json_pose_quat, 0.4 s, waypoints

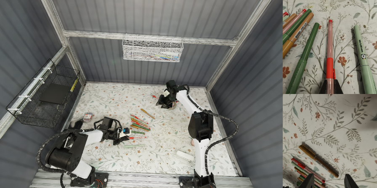R 473 -106 83, 13 43 -89, -17 -88 -45, 43. L 240 117 16, 10 -78 -62, -99 -12 -1, 12. Camera -69 31 871, 63 0 -77, 4 -100 2
{"right": {"position": [0.473, -0.106, 0.083], "rotation": [0.228, -0.968, 0.098, -0.044], "gripper": 0.043}, "left": {"position": [0.240, 0.117, 0.016], "rotation": [0.285, 0.671, -0.599, 0.330], "gripper": 0.012}}

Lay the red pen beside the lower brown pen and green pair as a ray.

{"right": {"position": [0.394, -0.119, 0.113], "rotation": [0.132, -0.924, 0.353, 0.067], "gripper": 0.044}, "left": {"position": [0.291, 0.079, 0.076], "rotation": [0.191, 0.778, -0.523, 0.291], "gripper": 0.000}}
